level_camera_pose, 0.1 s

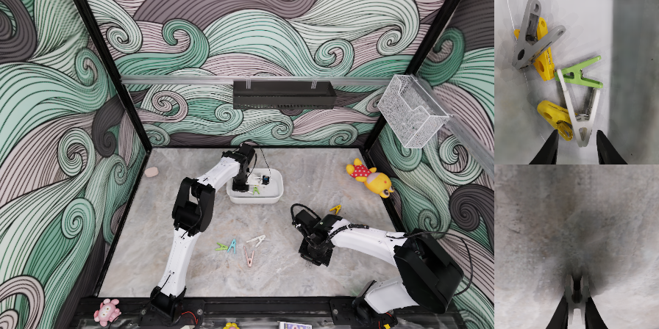R 239 858 280, 2 100 -3, 88 -3 -47, 15. L -10 831 584, 11 97 23, -6 24 -97, 37. Camera 872, 1 76 65, 100 -1 0
R560714320502600497588497453015 L498708396511597523494524403037

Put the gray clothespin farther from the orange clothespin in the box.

R558709325502600498590497456000 L494701392507598518493519402038
